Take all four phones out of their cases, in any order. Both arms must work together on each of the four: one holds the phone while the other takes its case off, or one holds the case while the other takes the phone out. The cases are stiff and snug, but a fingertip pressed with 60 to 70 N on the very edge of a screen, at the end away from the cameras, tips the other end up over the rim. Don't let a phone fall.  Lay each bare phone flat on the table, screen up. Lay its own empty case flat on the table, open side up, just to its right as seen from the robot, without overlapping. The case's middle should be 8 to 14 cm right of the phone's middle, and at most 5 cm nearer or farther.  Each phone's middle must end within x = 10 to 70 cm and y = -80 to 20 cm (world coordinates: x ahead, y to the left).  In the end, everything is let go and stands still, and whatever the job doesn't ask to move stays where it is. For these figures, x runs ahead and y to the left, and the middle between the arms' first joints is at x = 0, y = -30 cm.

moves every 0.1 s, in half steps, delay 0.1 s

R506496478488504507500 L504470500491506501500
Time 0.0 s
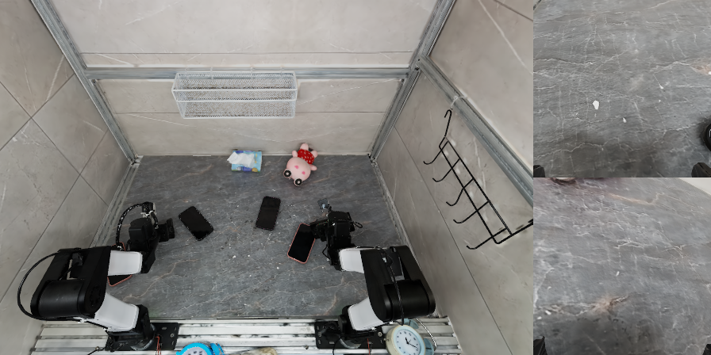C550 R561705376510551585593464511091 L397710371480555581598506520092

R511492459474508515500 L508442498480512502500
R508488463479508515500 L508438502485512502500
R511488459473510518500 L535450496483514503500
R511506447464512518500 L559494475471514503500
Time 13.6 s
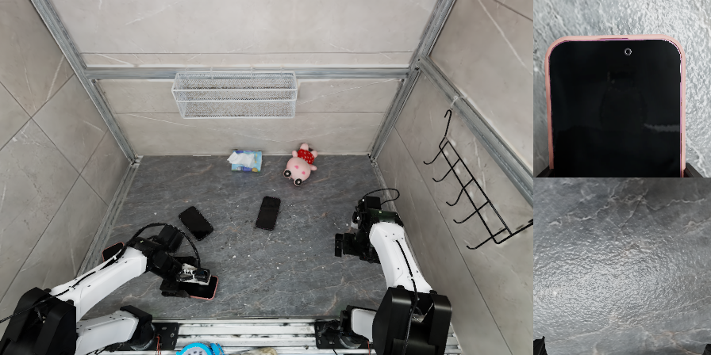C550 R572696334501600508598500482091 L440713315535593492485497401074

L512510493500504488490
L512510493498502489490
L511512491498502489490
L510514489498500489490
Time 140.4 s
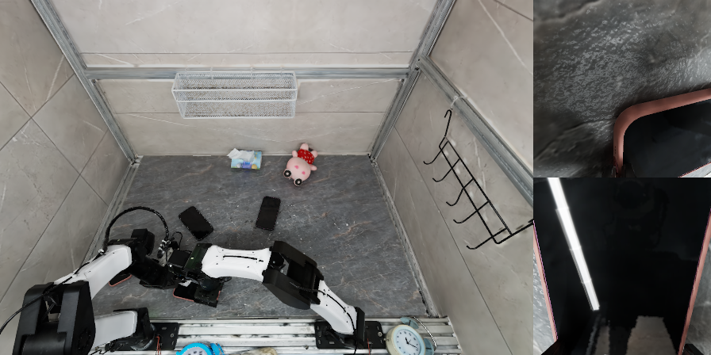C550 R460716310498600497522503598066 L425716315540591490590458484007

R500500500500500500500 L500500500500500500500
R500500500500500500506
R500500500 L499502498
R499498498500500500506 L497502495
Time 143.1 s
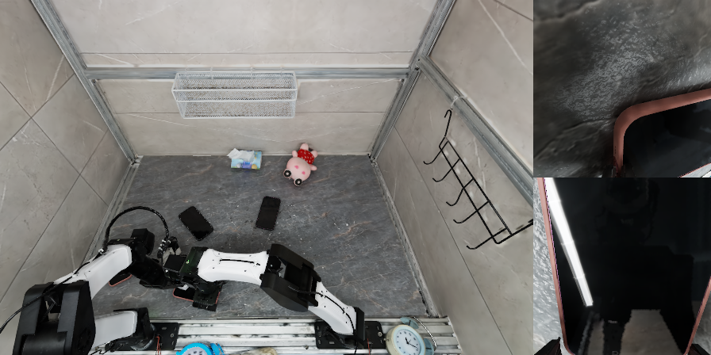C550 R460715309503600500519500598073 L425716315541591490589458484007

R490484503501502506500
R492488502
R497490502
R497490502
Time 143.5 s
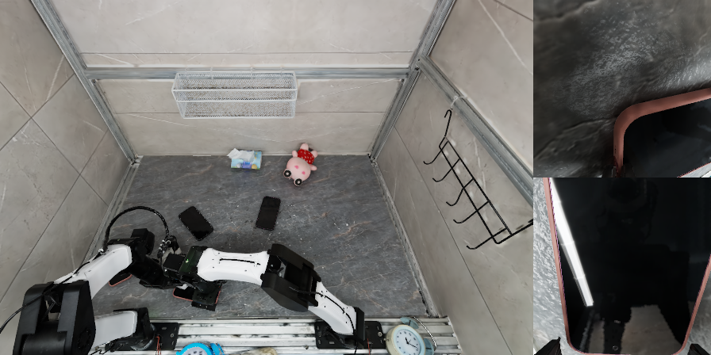C550 R459714309502600500519500598073 L425716315540591490589458483007

R497492502
R497492502
R497492502
R498492501
R500492500
R500492500
R501494502
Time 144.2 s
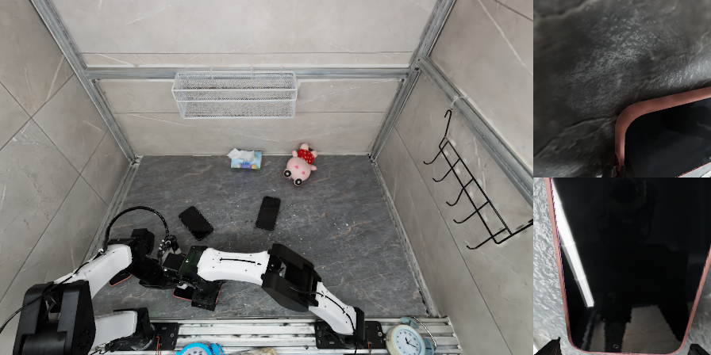C550 R459713309501600500520500598073 L425716314540591489590459483007

R503500501
R503504501
R502504499
hold
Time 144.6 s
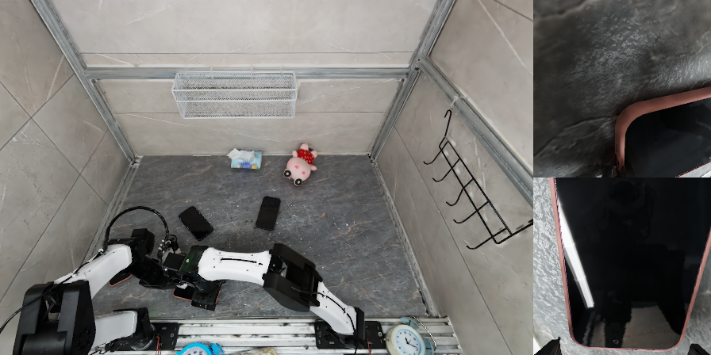C550 R459713309501600500520500598073 L425716314540591489590459483007

hold
L504504502
L505510504503500498500
L507514508
L508518509505502497500
L510516508505502497500
L507516508505500497500
L507516508505500497500
L509516507
L507516505
L507516508
L506516506
L507516505
L507522505
L507528505505502497500
L508534502
L508538502506502499500
L509538504507504500500
L509536507509502499500
L508536509509502499500
L508536509509502499500
L508536509509502499500
L507536508509502499500
L507536508509502499500
L508534509509502499500
L508534509509502499500
L508536509509502499495
L510538508509502499495
L507540505507504500500
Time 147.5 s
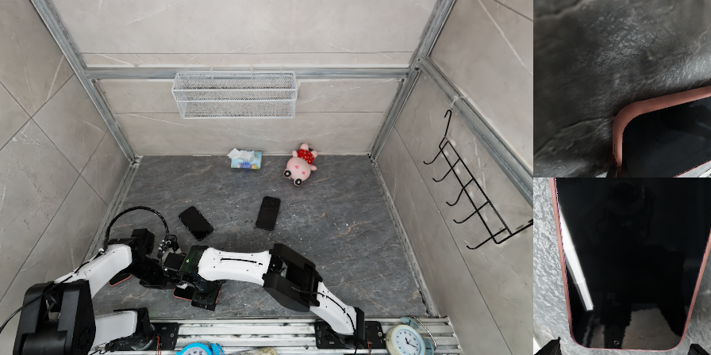C550 R459713309501600500520500598073 L425716314541591489589458483002

L505540501505502501500
L505534509510502501500
L505534509510502501500
L505534509509502499506
L505534509507502500500
L505534509507502500500
L505534509508502502500
L506536506507502500500
L508510514509500495490
L512486521511498491500
L509484516508496479514
L506482515506496466513
L509482516504498467510
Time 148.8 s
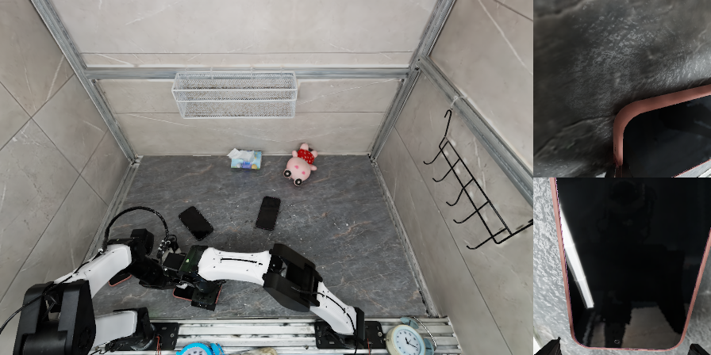C550 R459713309501600500520500598073 L424716314544589489588455486013

L518482519510504473500
L523480524514506480500
L521482525514504485500
L519484524513502486500
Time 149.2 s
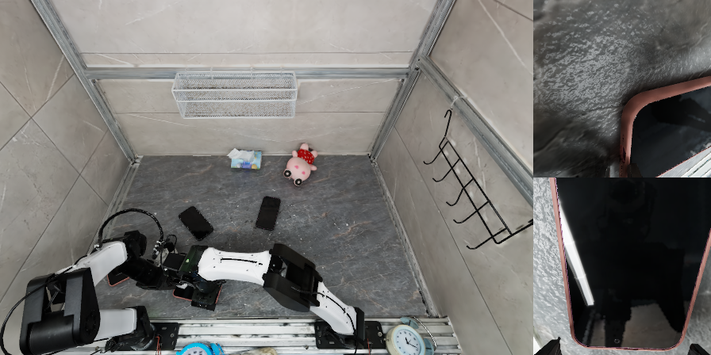C550 R459713309501600500520500598073 L424716313549587488585450486013

L519484524513500486500
L517488520512500488500
L512492516508498490500
L507494512507498496500
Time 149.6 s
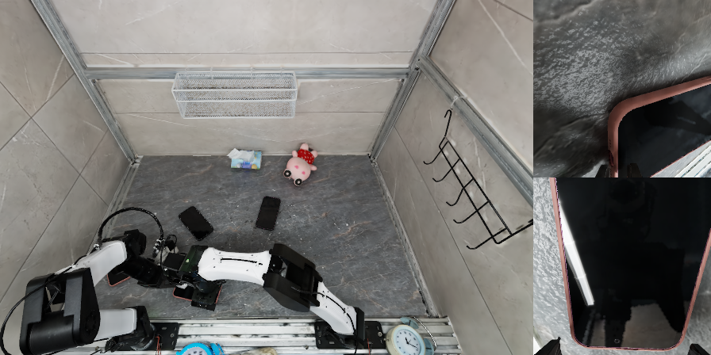C550 R459713309501600500520500598073 L425714315552585490583447484013

L503498510
L500498507
hold
hold
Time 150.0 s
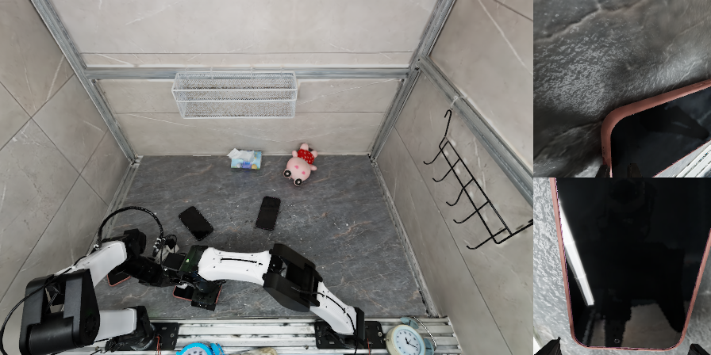C550 R459713309501600500520500598073 L426714316554584492582446483013

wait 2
L496510489492502507500
L493520476488502512500
L495526475488502512500
L496530477490500511500
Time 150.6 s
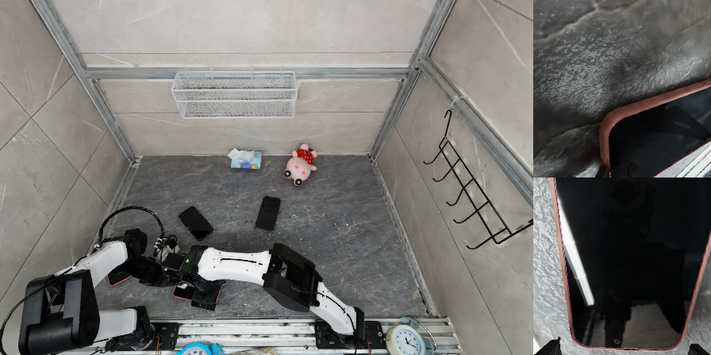C550 R459713309501600500520500598073 L426714316553584492583447483013

L497528479491500508500
L495524480490500506500
L493518481491500505496
L495516480491500505500
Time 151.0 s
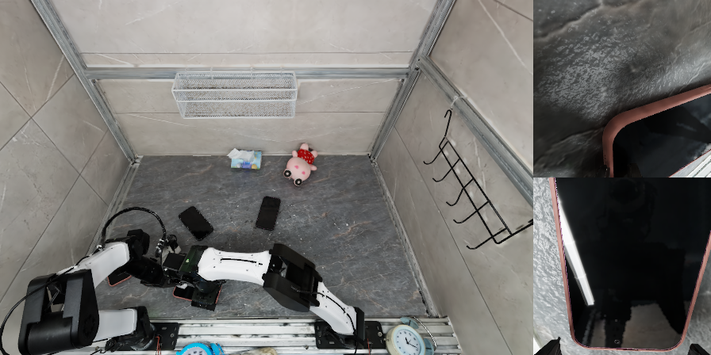C550 R459713309501600500520500598073 L427716316551585491584448483012

L495516480491500505500
L497514479490500503500
L496512481490500503500
L496510481492502502500
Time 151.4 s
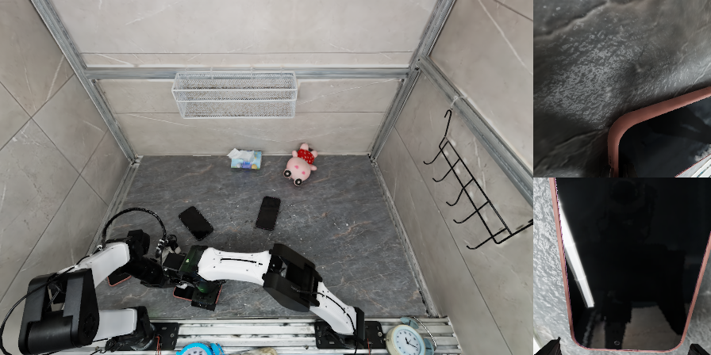C550 R459713309501600500520500598073 L426716316551586491584448483009

L496510481492502502500
L496510481492502502500
L492518479492502507500
L487526478493504511500
L484532477492504514500
L484532477492504514500
L481536476490504515500
L479540473491506517500
L476544470491506519500
L472548472493508523500
L471546475493508523500
L470546476493508523500
L471546478494508522500
L471544478494508522500
L472544477494508522500
L471544478494508522500
L470544476494508522500
L471544478494508522500
L472544477494508522500
L477544476495508519500
L483544475495508515500
L489544474495508512500
L490544476495508512500
L490544476495508512500
L489544474495508512500
L489544474495508512500
L489544474495508512500
L489544474495508512500
L489544474495508512500
L489544474495508512500
L489544474495508512500
L489544474495508512500
L489544474495508512500
L490544476495508512500
L489544474495508512500
L489544474495508512500
L489544474495508512500
L489544474495508512500
L489546474495508512500
L489546474495508512500
L489544474495508512500
L489544474495508512500
L489544474495508512500
L489544474495508512500
L489546474495508512492
L489546474495508512492
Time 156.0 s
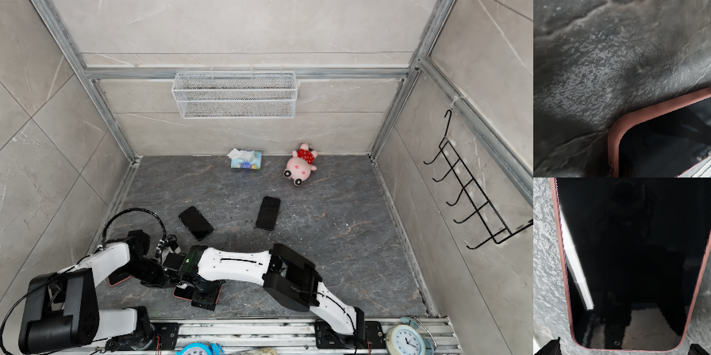C550 R459713309501600500520500598073 L426717316551586491584448483008

L487540473494508513493
L488544468491508512494
L488540475495508512494
L488540475495508512494
L488540475495508512495
L488540475495508512495
L489540474495508512495
L489540474495508512495
L488540475495508512495
L489540474495508512495
L489540474494508510495
R505502501499502498508 L489540474494508510495
R508504502497502499508 L489540474493508511495
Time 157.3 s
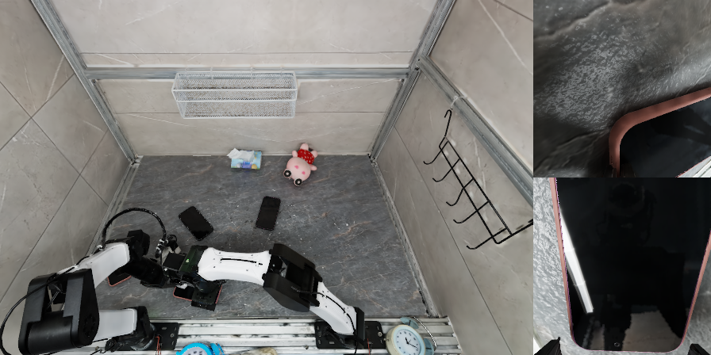C550 R459713309501600500520500598075 L426717316551586491584449483006

R508508502497502499495 L489540474493508511496
R507510500499502498491 L489540474493508511496
R509510499499502498495 L489540474493508511496
R509510499 L489540474494508510496
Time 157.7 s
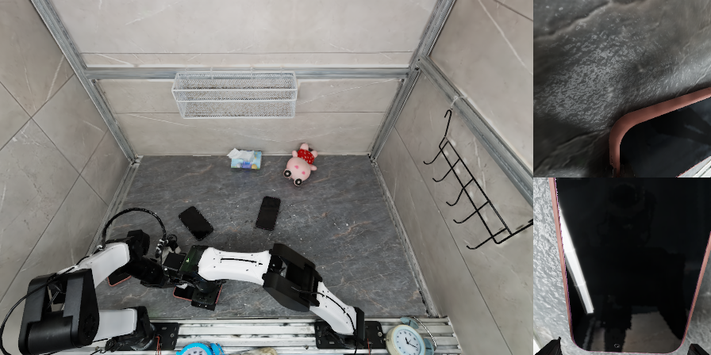C550 R459713309500600500520500598073 L426717316551586491584449483006

R509510499 L489540474494508510496
R509508499 L489540474493508511496
R509506499 L489540474493508511496
R507504500 L489540474493508511496
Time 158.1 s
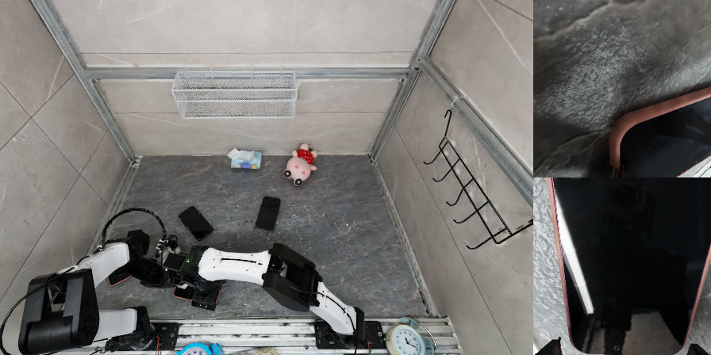C550 R460714309501600500520500598073 L426717316551586491584449483005

R503500501 L489540474494508510496
R501498502 L489540474494508510496
L489540474493508511496
L489540474493508511496
L489540474493508511496
L489540474494508510497
R501498502 L489540474493508511514
R500498504 L489540474493508511505
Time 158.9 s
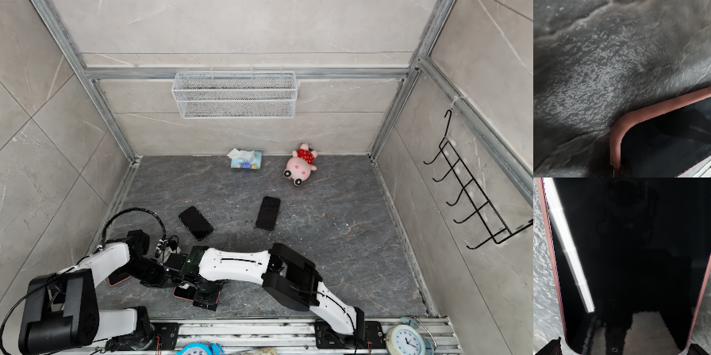C550 R460715309502600499521500598073 L426717316550586491584449483006

R500498504 L491540473494508510500
R499496503 L494538474493508509500
R498502501 L487542466491508512500
R500508500 L487540466490508511500
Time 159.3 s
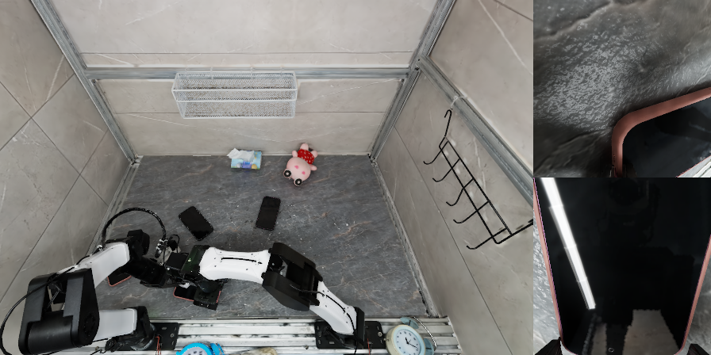C550 R460715309502600499521500598073 L426717316550586491584449483008

R500510500 L489534474494508510500
R500506500 L489534474493508511500
R498504501 L489534474493508511500
R498504501 L489536474493508511500
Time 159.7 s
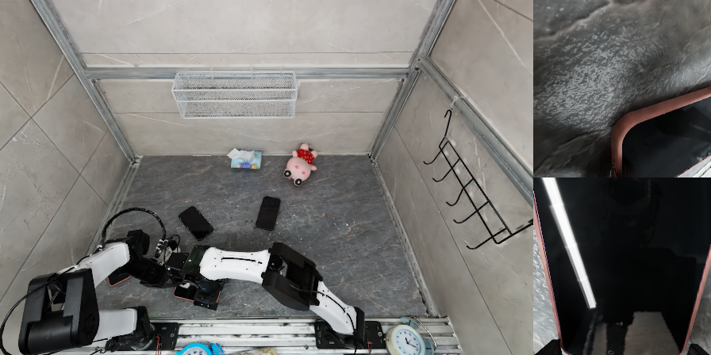C550 R460715309502600499521501598073 L426717316550586491584449483008

R498504501 L488534475493508511500
R498504501 L489534474493508511500
R498504501 L489534474493508511500
R498504501 L489534474493508511500
R498504501 L489534474493508511500
L490540471494508510493
L493544469493508509493
R499504498 L493546469494510510500
R499504498 L492546470494510510500
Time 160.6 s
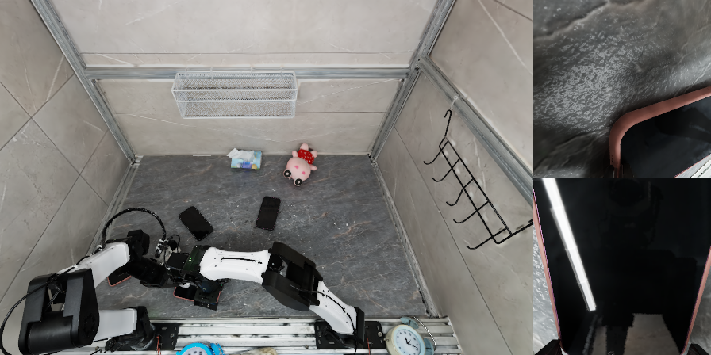C550 R460715309501600499521501598073 L426716316551586491584449483004

R499504498 L492546470494510510500
L493546469494510510497
R498504501 L493546469494510510497
R500504500 L493546469494508510497
R500504500 L493546469494508510498
R499504498 L493546469494508510498
R500504500 L493546469494508510498
R500504500500498500494 L493546469494508510498
R500504500500500500494 L493546469494508510498
R499504498500498500494 L493546469493508509498
R499504498500498500504 L493546469492508510498
R500504500 L493546469492510510498
R500504500 L493546469492508510498
R500504500 L493546469494508510498
R499504498 L493546469494508510498
R499504498 L493546469493508509498
R499504498 L493546469492508510498
R500504500 L493546469492508510498
R500504500 L493546469492508510498
R500504500 L493546469493508509498
R499504498 L500500500500500500498
R499504498
R499504498 L498502497
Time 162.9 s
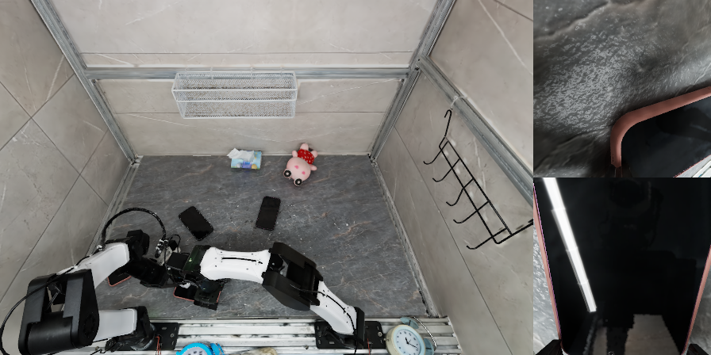C550 R460715309501600499521501598072 L426716316550586491584449483002

R500504500 L499506494
R500504500 L499504494
R500504500 L499502494
R500504500 L496500493
R499504498 L496498493
R499504498500498500504 L496498493
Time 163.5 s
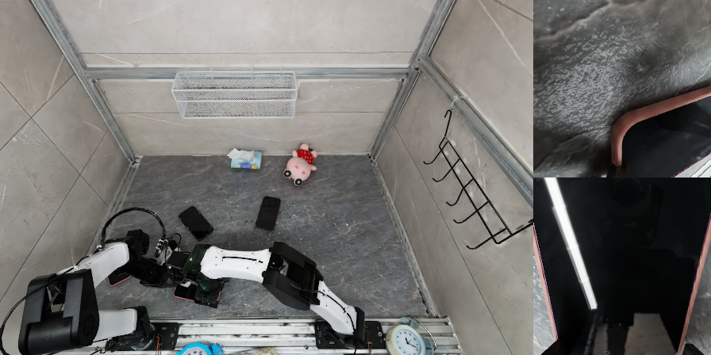C550 R460715310501600499522501598067 L426716316550586491584449483002

R499504498 L498500492
R498504497499498498504 L498500492
R499504494 L498500492
R499504494 L498500492
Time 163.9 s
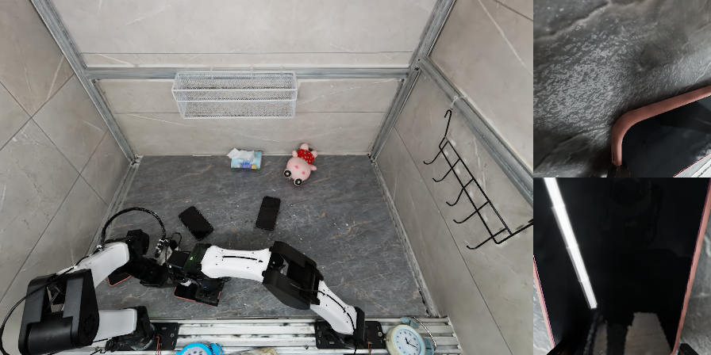C550 R461715311501600499522501598061 L426716316550586491584449483001

R498504492 L498500492
R499504494 L498500492
R498494492 L494492494
R498484492 L490486494
R498484489499496498524 L490484494494502501514
R498488485499496498524 L488484495489502502513
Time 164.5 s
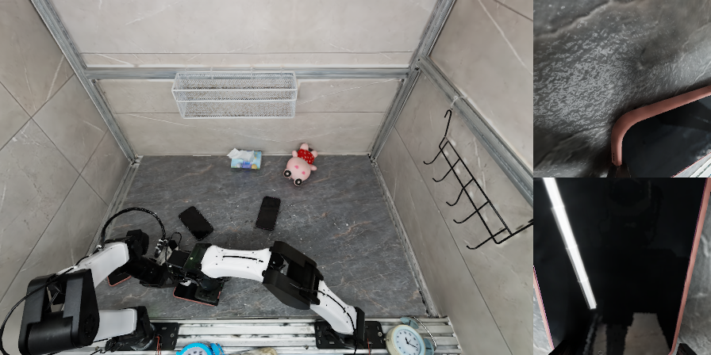C550 R460715311500600499522500598070 L425716315550586490584449484004

R497488488500498500514 L493484500493502500509
R499488491 L494488501
R501488495 L494490501
R502488496 L495492503
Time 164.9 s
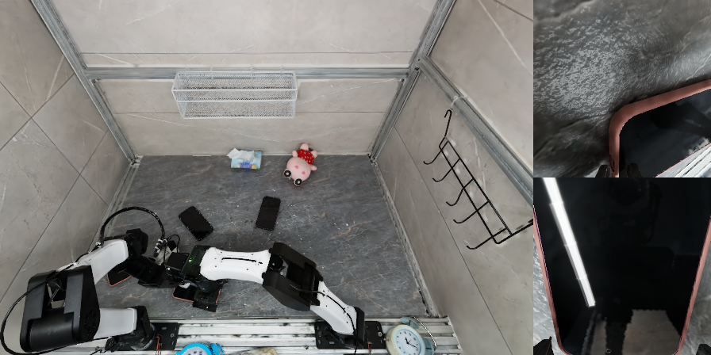C550 R460715310500600499520500598083 L425715314550585487584448485013

R502488496 L494492506
R502488496 L496494505
R502488496 L498496504
R501488497
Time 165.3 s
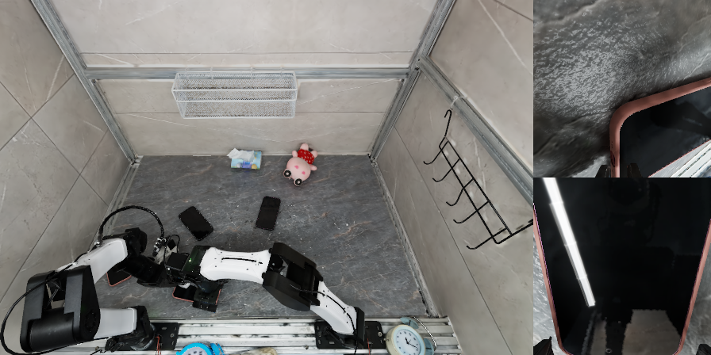C550 R460715309501600499520500598083 L425714315550585487584448485013

R500490500
R498490501
R497490502
R495490503
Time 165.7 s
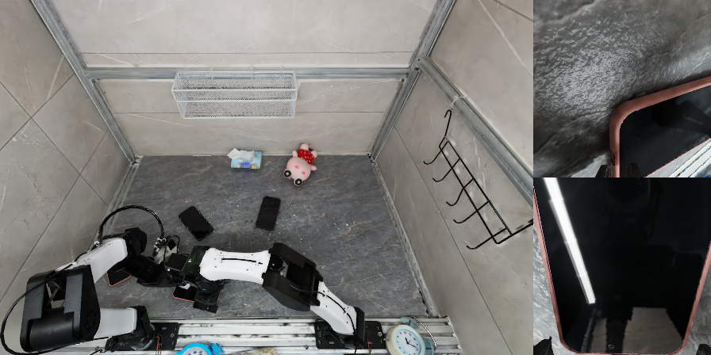C550 R461715309502600499520501598083 L424714315550585487584448485013

R495490503
R497492502
R498494501
R498496501
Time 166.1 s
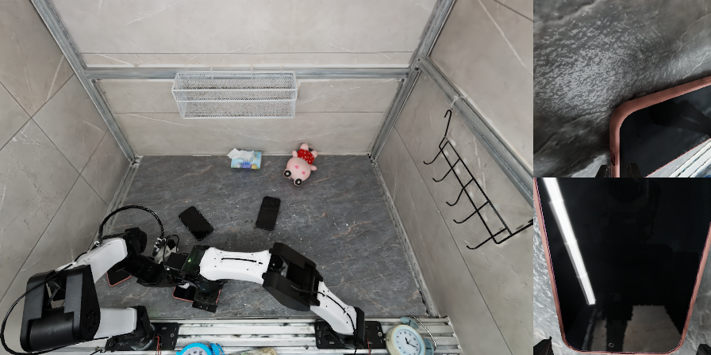C550 R460714309501600499520501598083 L424714315550585487584448485013

R500496500
R500496500
hold
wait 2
R500504500
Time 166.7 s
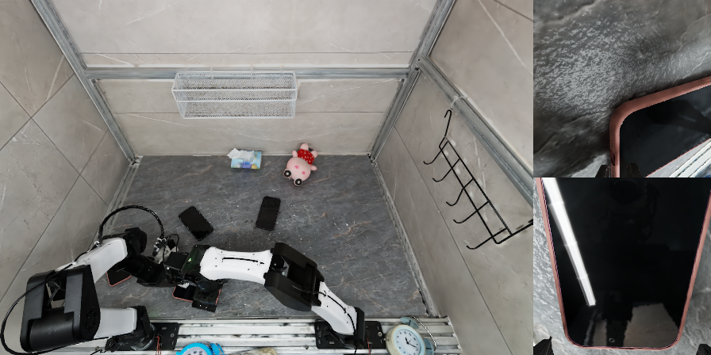C550 R460713309500600500521500598083 L424714315550585487584448485013

R502504499
R500504500
R501504502
R500504500 L502508492
R500504500 L505516485501498502500
R500504500 L509522483
R500504500 L513526483
L508518490
L507512496
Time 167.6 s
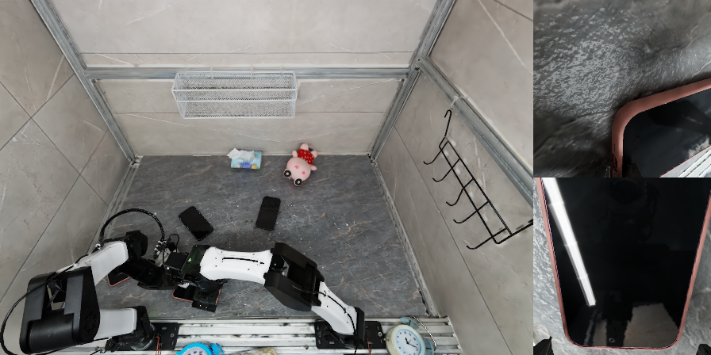C550 R460713309500600500521500598083 L425716313550586487585449486013

R500508500501500497488 L504508495
R500512500499500498488 L505508493
R500510500499500498493 L505506493
R500510500 L505506493
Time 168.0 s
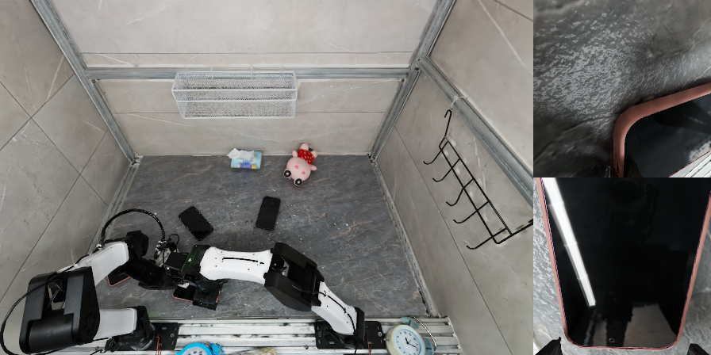C550 R460713309500600500521500598072 L425717314550586488585449486013

R502510499 L500514493502500503500
R502510499 L497522495501502506500
R502510499 L493526495502504508500
R503510501 L493526492500504507500
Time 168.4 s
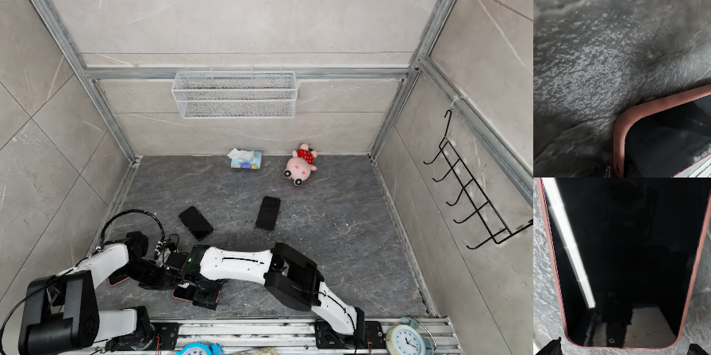C550 R460713309500600500521500598072 L425717314549586490585450486013

R503510501 L491532493501504509500
R503510498 L488536495500506512500
R504510500 L485542495501506513500
R504510500 L482546497503506517500
R503508501 L483544498505506516500
R502504499 L483542503505506516500
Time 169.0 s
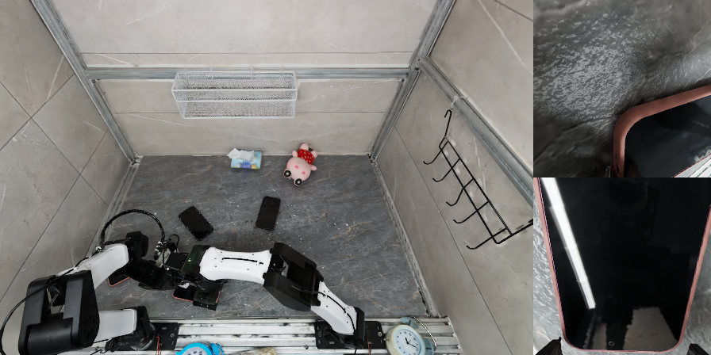C550 R460714309501600499521500598072 L425717314549586490585450486013

R502502499 L483540503505506516500
L483540503505506516500
L483540503506506515500
L483540503506506515500
L483540503506506515500
L483540503505506516500
L483540503505506516500
L483540503505506516500
R499500498 L483540503505506516500
R499504498 L483540503506508515500
R500510500 L483540503506508515500
R502510499 L483540503505506516500
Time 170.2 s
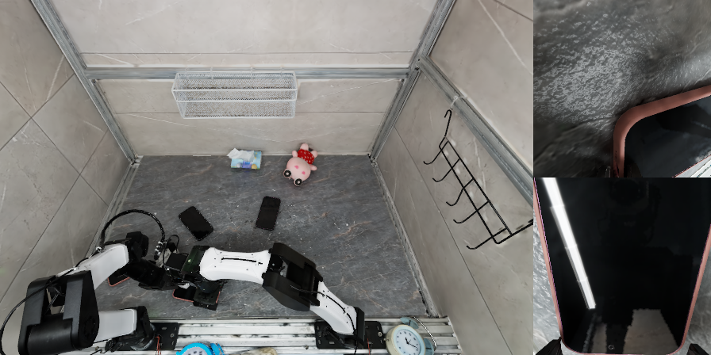C550 R460715309502600499521501598072 L425717314549586490585450486013

R502508499 L483540503505506516500
R499504498 L481540504505506516500
R499504498 L481540504506506515500
R499504498 L483540503506506515500
R500504500 L483540503505506516500
R500504500 L483540503505508516500
R499504498 L481540504505506516500
R500494500 L481540504506506515500
R500486500 L483542503505508516500
R499486498500500500508 L483540503505508516500
R499486498500500500508 L481540504506506515500
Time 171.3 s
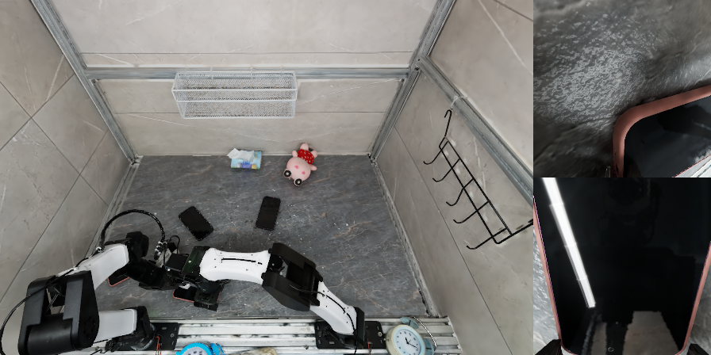C550 R461715309502600499521500598075 L425717314549586490585450486013

R496486498501500502496 L482542501505506516500
R496486498501500502493 L483540503505506516500
R496486498 L481540504506506515500
R496486500 L481540504506506515500
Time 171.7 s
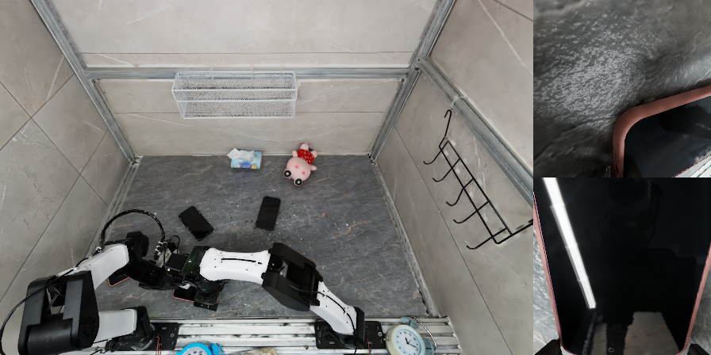C550 R460715309502600499521501598073 L425717314549586490585450486013

R496486500 L481540504506508515500
R496488500 L481540504505508516500
R497488499 L481540504506508515500
R498492501 L483540503505506516500
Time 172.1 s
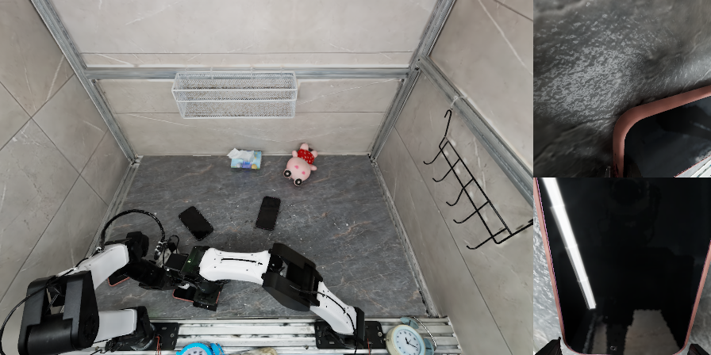C550 R460715309501600499521501598073 L425717314549586490585450486013

R498494501 L482542501505506516500
R499494503 L481540504505506516500
R499494503 L481540504506508515500
R499496503 L481540504506506515500
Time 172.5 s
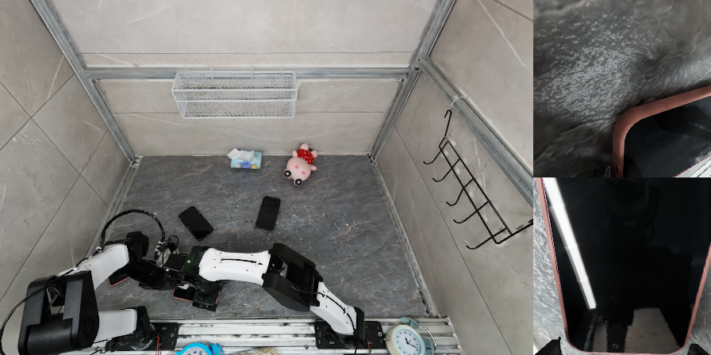C550 R460714308501600499521501598073 L425717314549586490585450486013

R499496503 L482542501505508516500
R499496503 L481540504506508515500
R499496503 L481540504506506515500
R499496503 L481540504506508515500
R499496503 L481540504505508516500
R498496501 L481540504505508516500
L482540501505508516500
L482542501505506516500
L482542501505506516500
L482540501505506516500
L481540504505506516500
R500498500500500500508 L481540504505506516500
R500498500500500500508 L481540504506508515500
R500500500500500500505 L482542501505508516500
L482540501505508516500
L481540504505506516500
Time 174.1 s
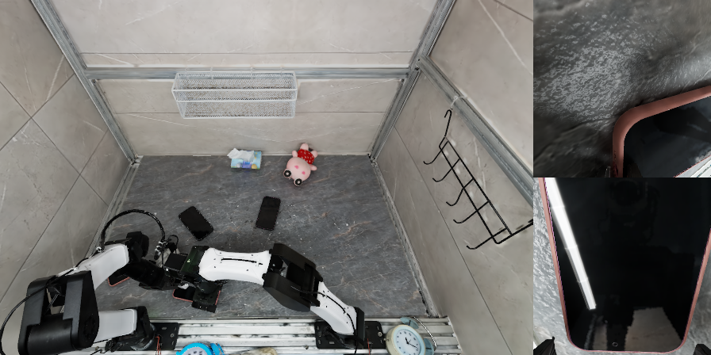C550 R460714309501600499521501598080 L425717314549586490585450486013

L481540504505506516500
R500510500 L482540501505508516500
R502520499 L482542501505508516500
R502520499 L482542501505506516500
R504520500499500498495 L480540502505506516500
R504518500499500498495 L481540504505506516500
R504516500499500498493 L481540504505508516500
R503516498499498498493 L480540502505506516500
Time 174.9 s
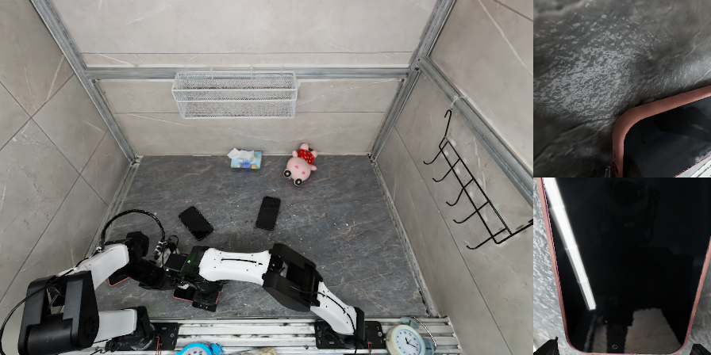C550 R460714309501600499521501598074 L425717314549586490585450486013

R505516497499498498493 L482542501505506516500
R505514497 L482542501505508516500
R503510498 L481540504505508516500
R502508499 L481540504505506516500
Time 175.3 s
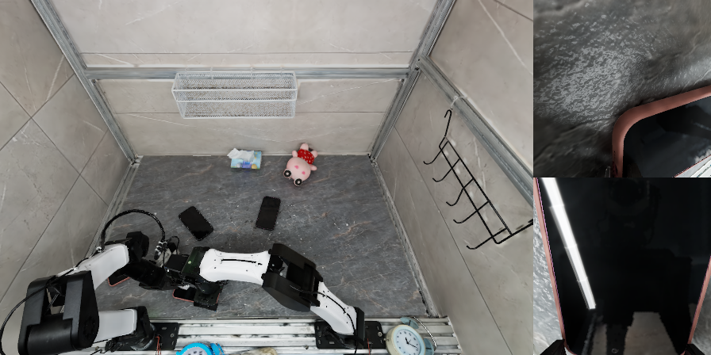C550 R460715308501600499521500598068 L425717314549586490585450486013

R502508499 L480542502505506516500
R502508499 L481542499505506516500
R502508499499500498512 L480540502505506516500
R502506499499500498512 L481540504505508516500
R503508501501500497507 L481540504505506516500
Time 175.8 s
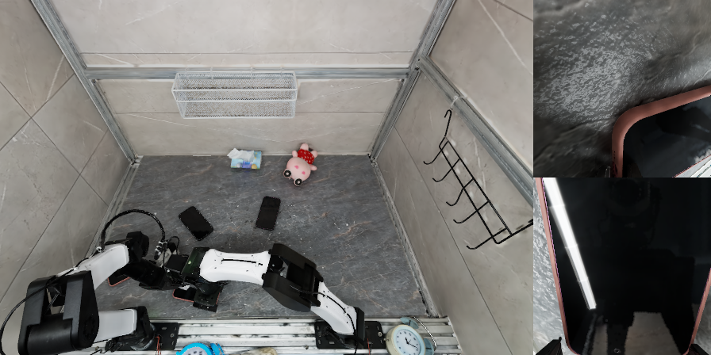C550 R460715308501600499520501598079 L425717314549586490585450486013

R502508503 L480542502505506516500
R502508503 L481542499505508516500
R502508503 L480540502505508516500
R502496503 L480540502505508516500
R502486503 L480540502505506516500
R502486503501500497495 L482542501505508516500
R500488504502500499495 L482542501505508516500
R498488504 L480540502505506516500
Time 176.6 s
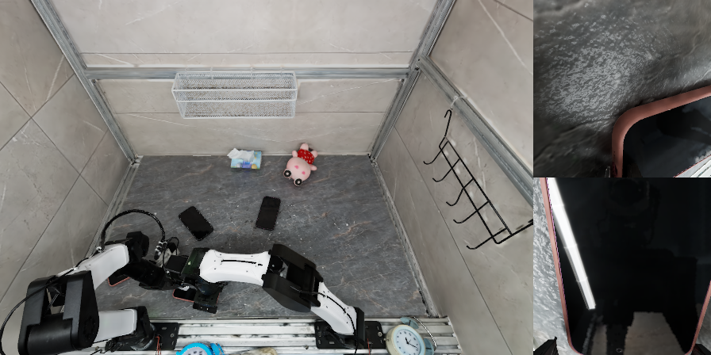C550 R460715308501600499520500598075 L426717314549586490585450486013

R497488502 L480540502505506516500
R496488500 L480540502505506516500
R496488500 L480540502505508516500
R496494500 L480540502505508516500
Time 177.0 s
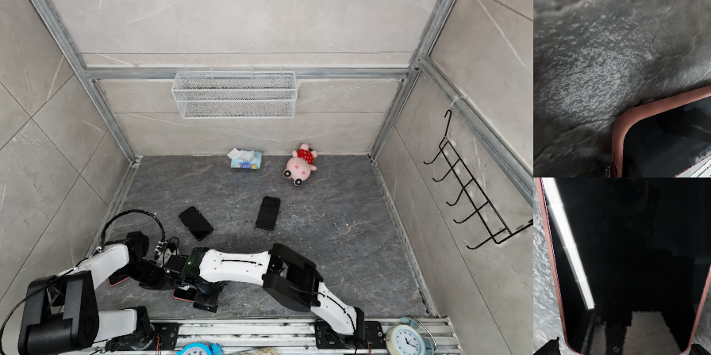C550 R460715308501600500520500598075 L426717314549586490585450486013

R497504499 L480542502505506516500
R499512498 L481542499505506516500
R501512497 L480542502505508516500
R501512497 L480540502505508516500
R503512498 L480540502505508516500
R503512498 L480542502505506516500
R503512498 L482542501505506516500
R503512498 L480542502505508516500
R505512497 L480540502505508516500
R503512498 L480540502505508516500
